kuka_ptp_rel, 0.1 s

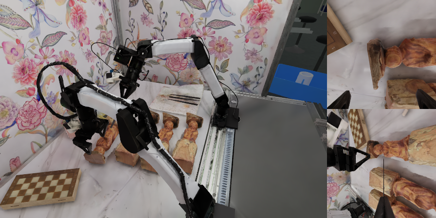R joints 24 121 118 -58 -33 32, 428 -17 208, 16 65 -74, 7 -76 -65, 2. L joints -14 141 142 -91 0 -17, 454 187 119, 1 0 -100, 5 -100 0, 95. Camera 11 595 675, 28 -75 -59, -94 -34 -1

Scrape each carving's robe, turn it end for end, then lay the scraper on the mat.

R: PTP_REL {A1 0.30, A2 0.40, A3 0.42, A4 0.21, A5 -0.11, A6 0.20}
R: GRIP(0.0)
L: PTP_REL {A1 0.14, A2 -0.11, A3 -0.31, A4 0.18, A5 0.01, A6 -0.47}
L: GRIP(95.2)
